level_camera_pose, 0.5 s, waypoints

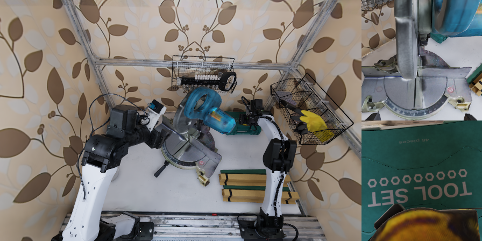R 448 800 684, 7 84 54, 99 -2 -10, 72. L -61 470 363, 57 52 64, 75 -1 -66, 72. Camera 909, 1 76 65, 100 -2 0
R612700421507584554599498490072 L485617341557552564575499434072

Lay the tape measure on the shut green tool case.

R614704431507580559599499490049
